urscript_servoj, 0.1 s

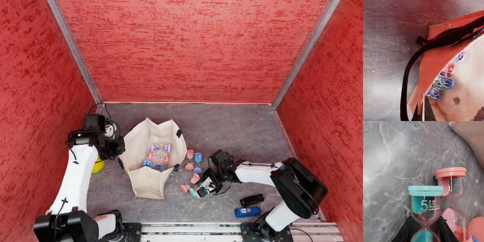R joints 38 94 37 -11 -33 -90, 191 -49 23, -7 62 -79, 72 57 39, 35. L joints 9 71 67 -63 17 -12, 278 294 206, 41 -24 -88, 20 -92 34, 2. Camera -120 58 888, 63 -2 -77, 0 -100 2
servoj([0.6563, 1.6341, 0.6491, -0.1885, -0.5748, -1.5727]) # right
rq_move(160) # right
servoj([0.1531, 1.2350, 1.1686, -1.0989, 0.3042, -0.2009]) # left
rq_move(249) # left

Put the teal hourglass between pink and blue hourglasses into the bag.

servoj([0.6206, 1.5650, 0.6763, -0.3071, -0.5559, -1.6094]) # right
rq_move(173) # right
rq_move(255) # left
